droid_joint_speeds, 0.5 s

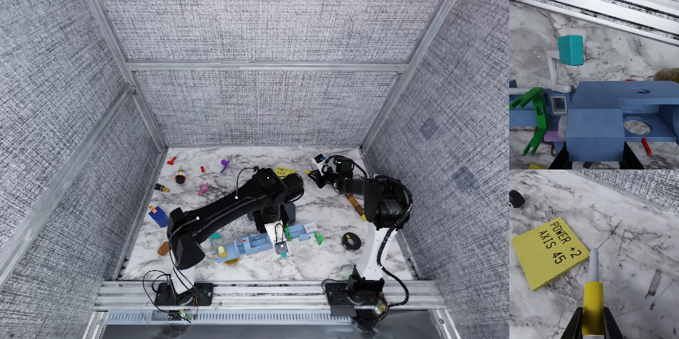R joints -2 120 66 13 -36 -24, 508 -226 56, 64 55 -53, 64 -77 -2, 16. L joints -59 107 110 -91 7 106, 158 0 201, -9 -7 -99, -26 97 -5, 39. Camera -132 55 878, 63 0 -78, 0 -100 0

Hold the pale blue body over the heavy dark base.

[0.00, 0.00, 0.00, 0.00, 0.00, 0.00, 0.99, 0.18, 0.01, 0.06, 0.03, 0.00, -0.53, 0.74]
